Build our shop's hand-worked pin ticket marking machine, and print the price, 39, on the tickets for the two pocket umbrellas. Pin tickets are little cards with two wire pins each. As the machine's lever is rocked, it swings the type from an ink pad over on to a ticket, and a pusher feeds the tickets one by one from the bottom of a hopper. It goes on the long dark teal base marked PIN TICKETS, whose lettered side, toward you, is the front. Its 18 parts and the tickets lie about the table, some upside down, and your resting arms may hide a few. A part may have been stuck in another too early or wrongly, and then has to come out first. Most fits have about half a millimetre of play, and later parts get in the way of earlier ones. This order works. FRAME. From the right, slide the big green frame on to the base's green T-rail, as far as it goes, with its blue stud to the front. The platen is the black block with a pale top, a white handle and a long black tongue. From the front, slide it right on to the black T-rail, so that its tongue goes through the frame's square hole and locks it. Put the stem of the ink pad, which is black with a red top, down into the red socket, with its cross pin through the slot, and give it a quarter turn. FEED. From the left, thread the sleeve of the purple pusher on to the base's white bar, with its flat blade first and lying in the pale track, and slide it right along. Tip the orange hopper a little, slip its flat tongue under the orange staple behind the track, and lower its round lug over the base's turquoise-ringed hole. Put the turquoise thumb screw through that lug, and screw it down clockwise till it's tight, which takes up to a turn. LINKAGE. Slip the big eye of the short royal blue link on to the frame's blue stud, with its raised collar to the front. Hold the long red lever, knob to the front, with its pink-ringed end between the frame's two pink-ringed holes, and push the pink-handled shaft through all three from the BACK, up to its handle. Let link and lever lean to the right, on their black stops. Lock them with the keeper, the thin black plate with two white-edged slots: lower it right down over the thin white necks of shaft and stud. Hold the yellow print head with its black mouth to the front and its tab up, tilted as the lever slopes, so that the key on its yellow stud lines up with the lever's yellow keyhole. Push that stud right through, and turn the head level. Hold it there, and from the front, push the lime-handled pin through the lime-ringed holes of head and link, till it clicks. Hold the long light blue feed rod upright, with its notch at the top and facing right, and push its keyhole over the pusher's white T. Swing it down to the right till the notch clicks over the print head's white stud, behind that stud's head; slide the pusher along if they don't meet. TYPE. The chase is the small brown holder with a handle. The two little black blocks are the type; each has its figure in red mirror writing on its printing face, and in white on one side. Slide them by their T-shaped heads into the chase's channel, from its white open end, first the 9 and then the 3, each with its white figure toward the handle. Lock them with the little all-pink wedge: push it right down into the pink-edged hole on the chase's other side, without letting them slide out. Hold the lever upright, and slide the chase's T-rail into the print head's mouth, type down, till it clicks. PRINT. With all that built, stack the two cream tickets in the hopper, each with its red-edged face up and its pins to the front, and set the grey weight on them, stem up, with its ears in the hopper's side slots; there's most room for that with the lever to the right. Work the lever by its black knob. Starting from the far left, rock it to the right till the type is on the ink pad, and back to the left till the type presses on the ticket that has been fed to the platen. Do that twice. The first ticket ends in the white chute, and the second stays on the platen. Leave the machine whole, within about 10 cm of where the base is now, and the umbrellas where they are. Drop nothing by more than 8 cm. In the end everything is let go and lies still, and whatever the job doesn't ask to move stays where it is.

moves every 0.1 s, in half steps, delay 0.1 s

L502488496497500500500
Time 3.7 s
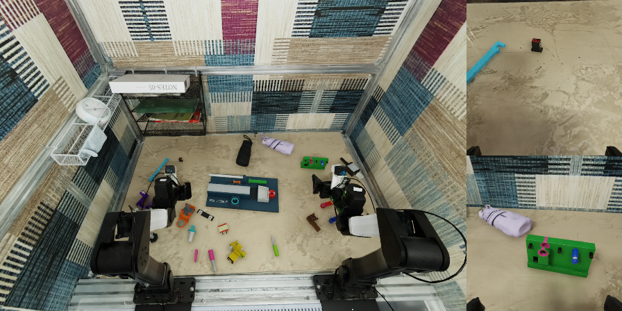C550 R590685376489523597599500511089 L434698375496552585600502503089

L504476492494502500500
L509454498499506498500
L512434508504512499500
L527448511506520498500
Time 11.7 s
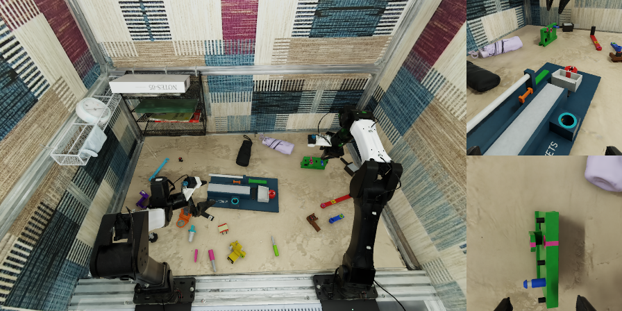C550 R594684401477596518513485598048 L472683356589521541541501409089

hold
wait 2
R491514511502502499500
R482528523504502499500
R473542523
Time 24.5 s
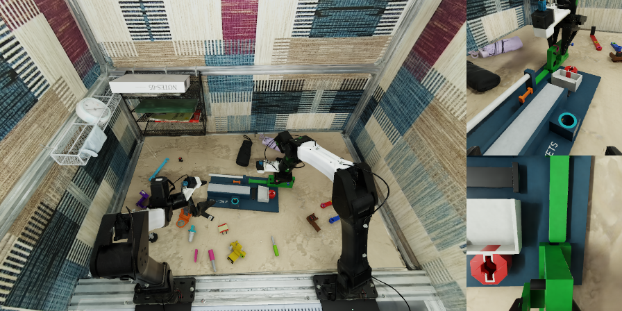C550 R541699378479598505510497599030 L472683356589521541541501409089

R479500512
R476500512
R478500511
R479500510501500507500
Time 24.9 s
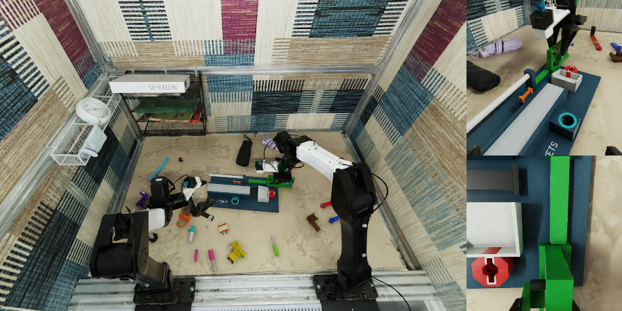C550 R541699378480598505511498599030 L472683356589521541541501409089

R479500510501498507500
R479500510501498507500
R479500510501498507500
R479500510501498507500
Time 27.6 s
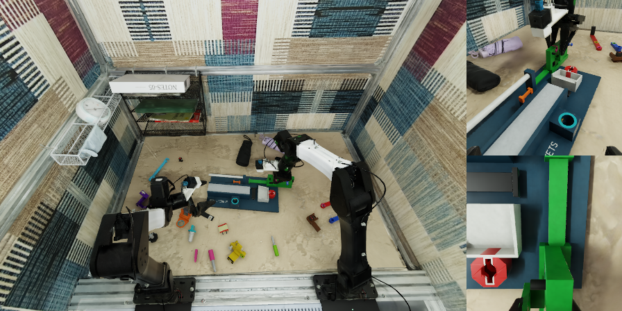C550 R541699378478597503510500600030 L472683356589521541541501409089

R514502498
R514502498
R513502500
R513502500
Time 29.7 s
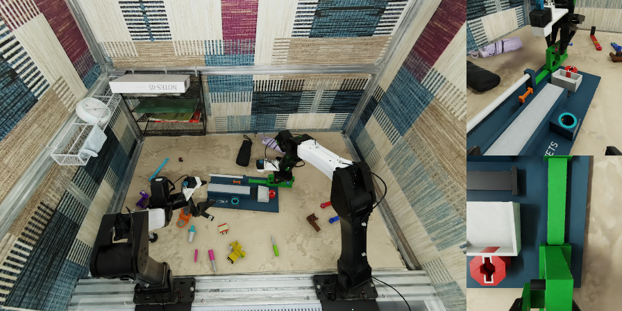C550 R542699379477597503510500600030 L472683356589521541541501409089

hold
hold
hold
hold
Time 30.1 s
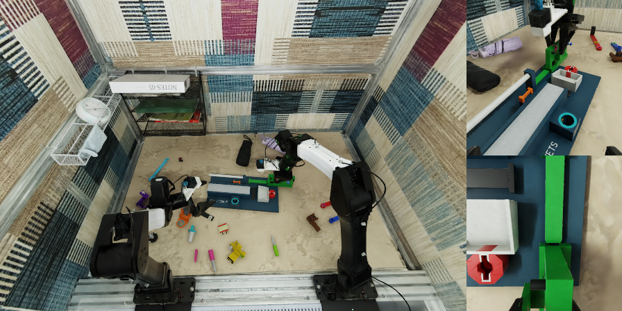C550 R542699379478597503510499600030 L472683356589521541541501409089

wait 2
R497500497
R495500494
R489500493
R486500493
R484500493
R483500496
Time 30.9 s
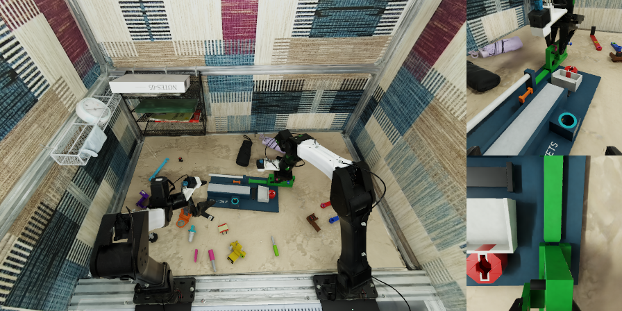C550 R542699379478598503510499599030 L472683356589521541541501409089

R479500497
R476500497
R472500495
R469500495
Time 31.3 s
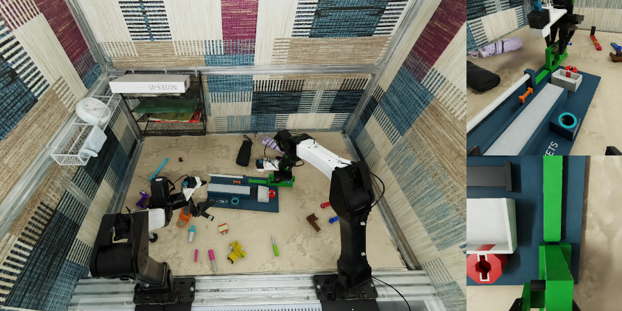C550 R542699379480598503511499599030 L472683356589521541541501409089

R469500495
R471500496500498506500
R472500495500496506500
R472500495498496507500
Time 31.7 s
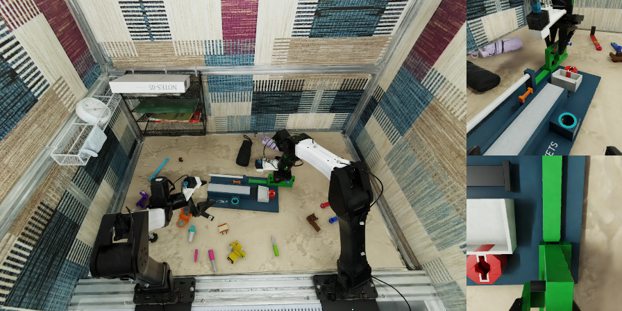C550 R542699379482598503511499599030 L472683356589521541541501409089

R472500495500498506500
R472500495501498507500
R475500495499498508500
R478500495499496508500
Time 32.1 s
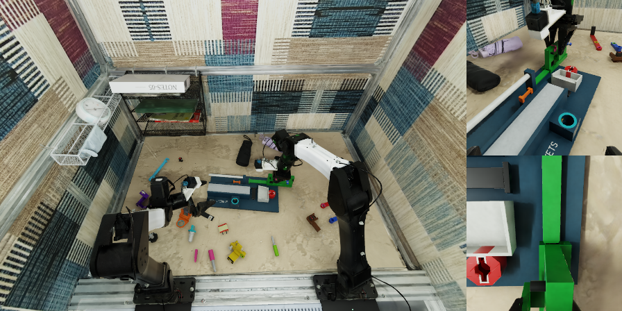C550 R542699379483598503511499599030 L472683356589521541541501409089

R478500495499498508500
R478500495499498508500
R478500495499498508500
R478500495499498508500
R478500495499498508500
R478500495499498508500
R478500495499498508500
R478500495499498508500
R478500495499498508500
R486500496500498506500
R493500495
R498500494498498504500
R503500495
R509500495498498501500
R515500493
R513500494
R513502494
R513500494
R513500494
R513500494
R513500494
R512500492
R509500492
R509500492
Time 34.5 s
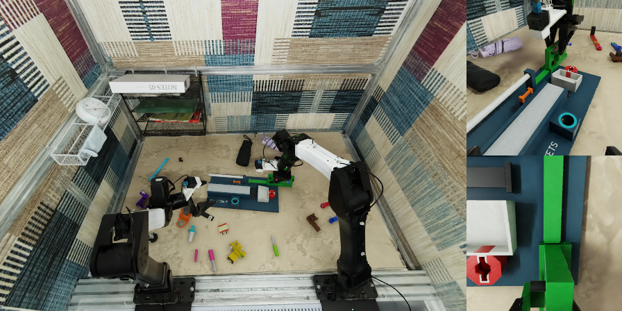C550 R542699379481598504510498600030 L472683356589521541541501409089

R508502494
R506502495
R505502496
R505500496
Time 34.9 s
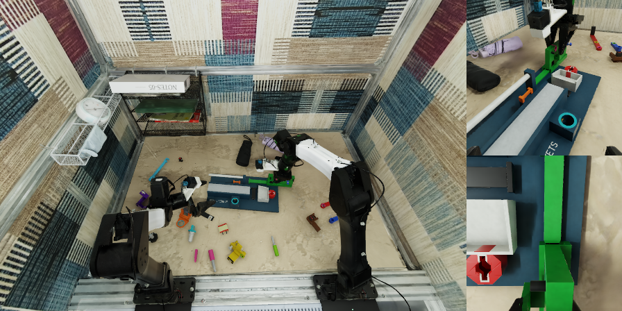C550 R542699379480598504510498600030 L472683356589521541541501409089

R505502496
R505500496
R505502496
R505500496
R505502496
R505502496
R505500496
R505500496
R502500496499500496500
R502502496498500494500
R500500494
R505500496
R506500498
R506500498
R506500498
R504500499
hold
R495500504
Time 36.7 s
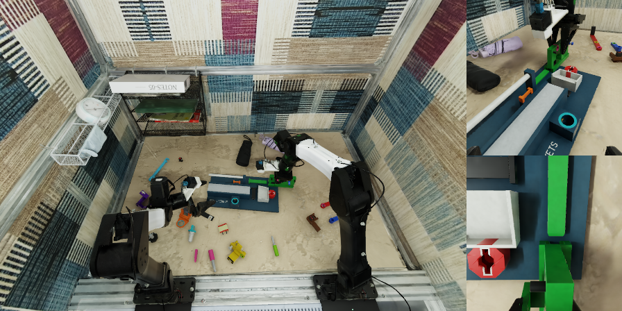C550 R543699378484599502510500599030 L472683356589521541541501409089

R492500506
R492500506
R492500506
R492500506
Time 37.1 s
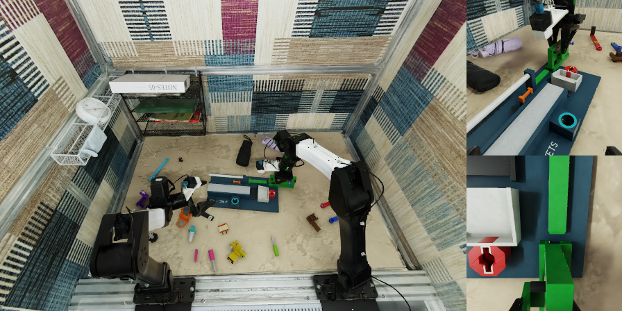C550 R544699378484599502510500599030 L472683356589521541541501409089

R492500506
R491500505
R491500505
R492500506
R494500505
R494500505
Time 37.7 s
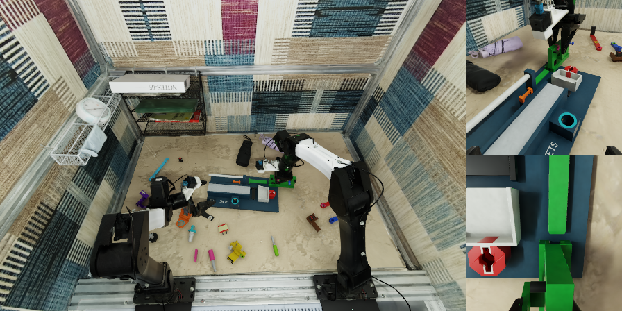C550 R543699378484599502510500599030 L472683356589521541541501409089

R494500505
R494500505
R495502504
R497502503
R497502503
R497502503
R497502503
R497502503
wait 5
R498500501
R497500503
R494498502
R493498504
R493498504
R493498504
R493496501
R494496502
R494496502
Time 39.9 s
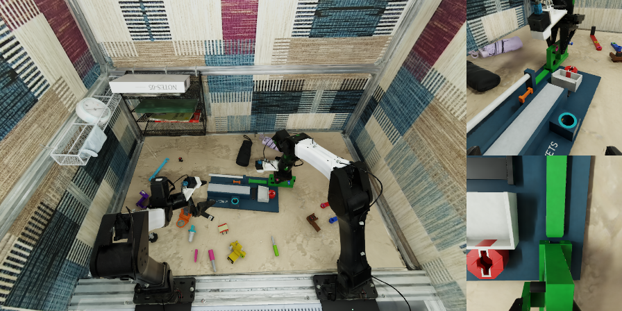C550 R543699379484599502510499599030 L472683356589521541541501409089

R497498503
R498498504
R498500501
R497500500
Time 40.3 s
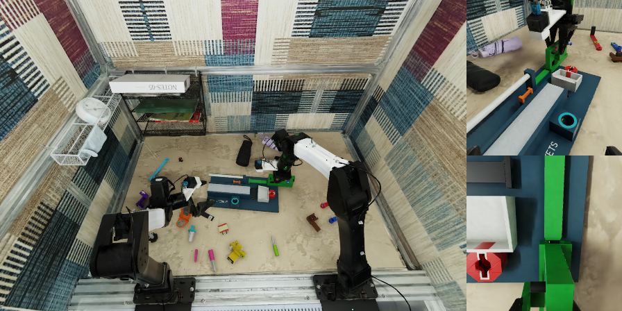C550 R542699379484599502510500599030 L472683356589521541541501409089

R499500496
R498500494
R496500493
R498498491
R499496496
R503494497
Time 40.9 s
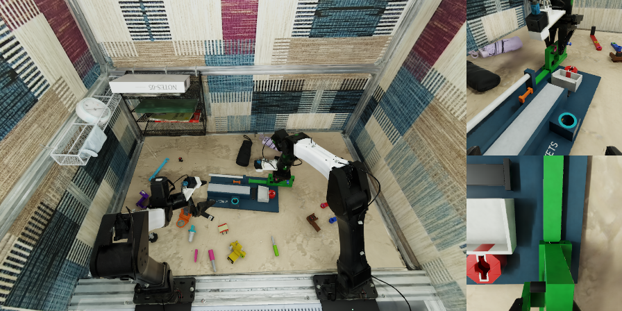C550 R542699379484599503510499599030 L472683356589521541541501409089

R499494496
R493496495
R492496496
R487496498
R485498497
R482498497
R479500497
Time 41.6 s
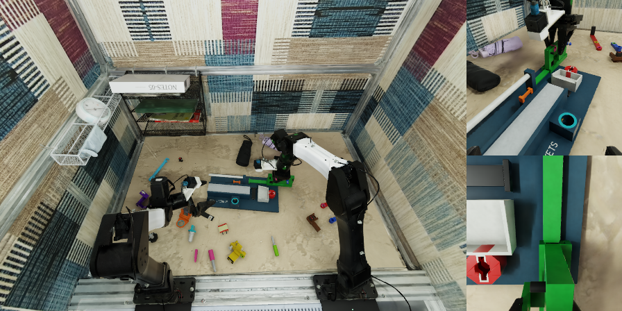C550 R542699379485599502511500599030 L472683356589521541541501409089

R477500498
R477500498
R477500498
R477500498
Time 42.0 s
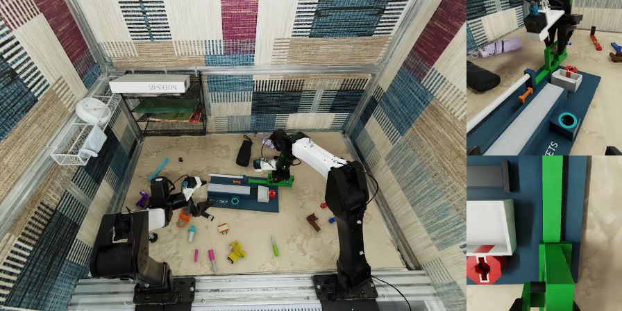C550 R541699379486599502511500599030 L472683356589521541541501409089

R477500498
R477502498
R477500498
R477500498
R477502498
R477500498
R477500498
R477500498
R477502498
R477502498
R486500499
R493500498501498504500
R499500498
R504502499501498502500
R509500498
R515502496
R519502494
R516502494
R516500494
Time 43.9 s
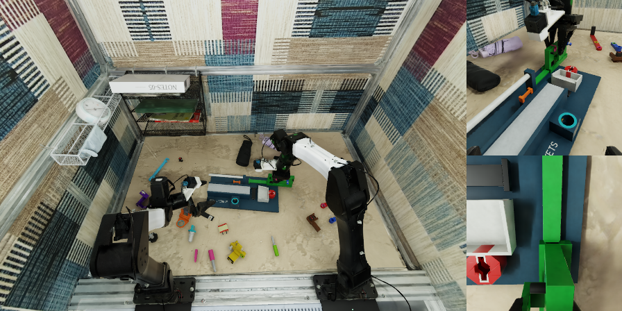C550 R542699379485599503511499599030 L472683356589521541541501409089

R516500494
R516500494
R516500494
R516500494
R516500494
R516500494
R516500494
R516500494
R516500494
R516500494
R516500494
R513500494
R509500495
R509500495
R509500495
R509500495
R509500495
R509500495
R509500495
R509500495
R509500495
R509500495
R509500495
R509500495
R509500495
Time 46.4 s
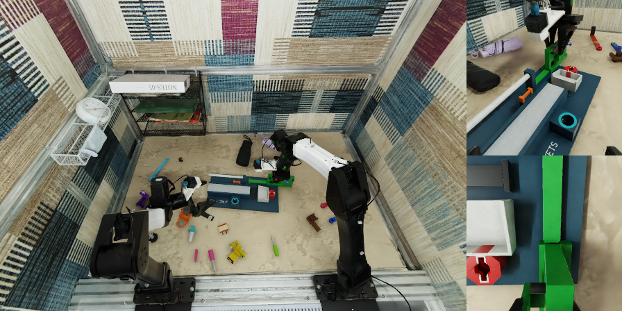C550 R541699379485599503511499599030 L472683356589521541541501409089

R509500495
R509500495
R510500497
R509500495
R509500495
R509500495
R509500495
R510500497
R510500497
R509500495
R509500495
R509500495
R510500497
R509500495
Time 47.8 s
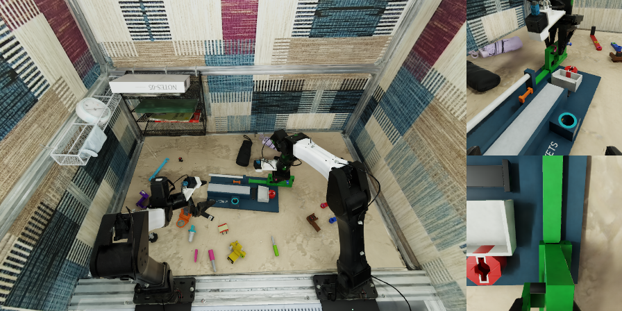C550 R541699379485599503511499599030 L472683356589521541541501409089

R510500497
R510500497
R505502496
R499502498500498497500
R503502497
R507502499
R506504500
R504504499
R503504497
R503504495
R503504495
R502502493
R503502495
R502500496
R503500497
R504500502
R504502502
R503504503
R498504501
R496502501
R492502499
R487502500
R484502500
R482500500
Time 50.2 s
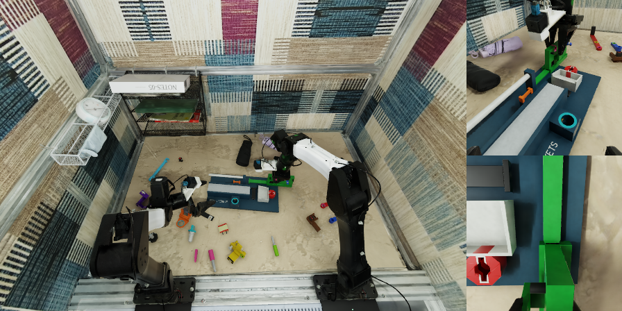C550 R541699379485599503511498599030 L472683356589521541541501409089

R479500500
R476500499
R476500499
R477500498
